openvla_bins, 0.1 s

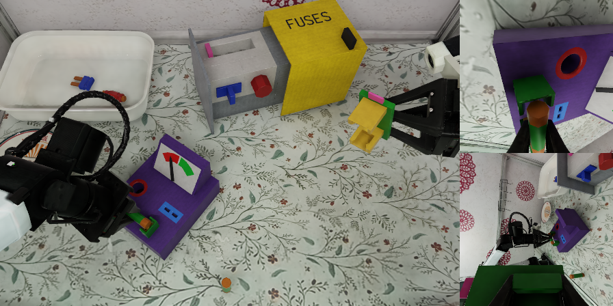R 207 -49 468, -92 -11 38, 33 34 88, 40. L -179 108 637, 32 31 89, 55 -83 9, 16. Camera 708, 0 -49 -87

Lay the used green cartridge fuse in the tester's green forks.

128 128 128 128 128 128 0 128 129 129 130 128 128 0
